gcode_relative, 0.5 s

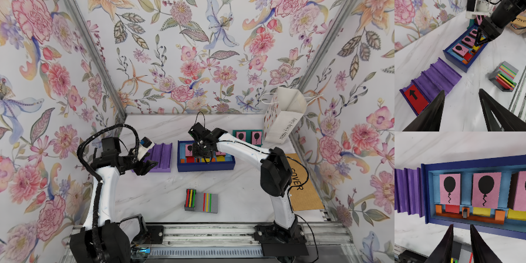R 339 48 126, 29 23 -93, 7 -97 -22, 30. L 264 260 211, 52 -58 -63, -74 -67 0, 62. Camera -135 57 881, 64 0 -77, -1 -100 0

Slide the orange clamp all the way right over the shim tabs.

T1 G91 G1 X6.0 Y6.6 Z-23.9 A-7.8 B10.2 C-0.1 S29.8
T2 G91 G1 X0.0 Y0.0 Z0.0 A0.0 B0.0 C0.0 S62.5
